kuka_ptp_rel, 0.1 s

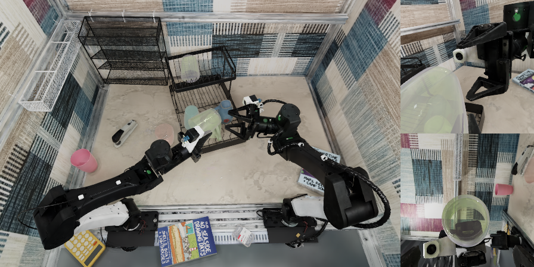R joints 15 73 37 41 -66 92, 273 -75 283, 16 99 3, 3 3 -100, 91. L joints -53 59 30 30 0 11, 224 6 278, 59 -81 0, -79 -58 -18, 6. Camera -156 28 920, 51 0 -86, -2 -100 -2

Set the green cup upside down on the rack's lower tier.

R: PTP_REL {A1 0.41, A2 0.29, A3 0.46, A4 -0.52, A5 0.39, A6 -0.47}
R: GRIP(91.1)
L: GRIP(0.0)
